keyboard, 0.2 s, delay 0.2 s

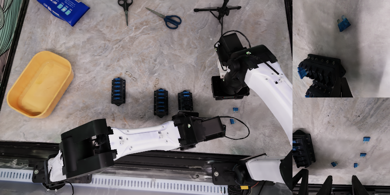R 228 735 244, 4 100 0, 100 -4 3, 30. L 121 810 177, 15 88 45, -5 46 -89, 0. Camera 845, -3 95 31, 100 3 0

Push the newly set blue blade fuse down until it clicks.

R> a20 f5 w4 x1 L> f1 w1 q1
